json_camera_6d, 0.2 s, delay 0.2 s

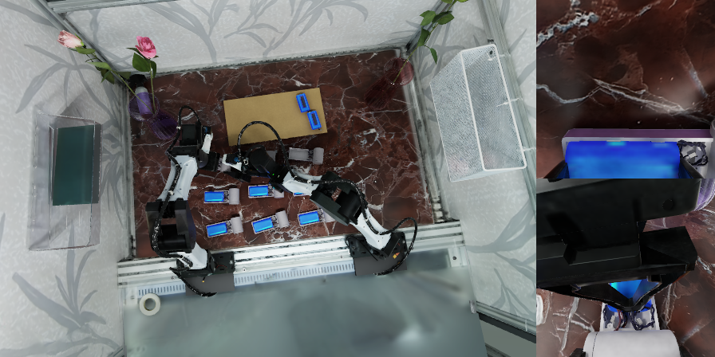R -147 -50 1094, -89 -11 44, 20 -97 16, 56. L -227 -65 1097, 4 1 100, 98 18 -4, 68. Camera 1103, 0 -16 -99
{"right": {"position": [-0.147, -0.050, 1.094], "rotation": [-0.404, -0.228, -0.886, 0.200, -0.967, 0.158], "gripper": 0.056}, "left": {"position": [-0.227, -0.065, 1.097], "rotation": [0.178, -0.984, -0.002, 0.983, 0.178, -0.041], "gripper": 0.068}}

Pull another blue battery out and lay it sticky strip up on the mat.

{"right": {"position": [-0.146, -0.049, 1.094], "rotation": [-0.405, -0.228, -0.885, 0.201, -0.967, 0.157], "gripper": 0.015}, "left": {"position": [-0.236, -0.079, 1.037], "rotation": [0.190, -0.981, -0.025, 0.980, 0.191, -0.057], "gripper": 0.055}}
